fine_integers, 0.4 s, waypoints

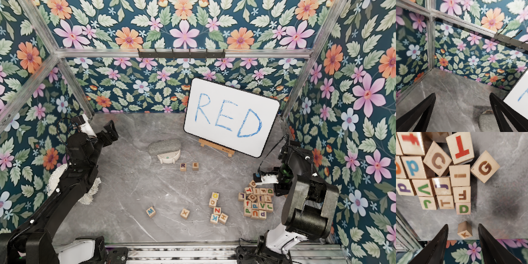R 245 -399 68, -4 -1 -100, 99 -11 -4, 52. L 410 323 282, 98 11 -15, 15 -95 29, 93. Camera -117 -56 895, 63 -1 -78, -1 -100 0
24527,-39932,6765,-23192,-20834,565,5168,40988,32291,28182,22431,4613,19657,9260

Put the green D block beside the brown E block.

24547,-39504,2828,-22971,-21207,282,5160,40985,32297,28202,22426,4614,19666,9260
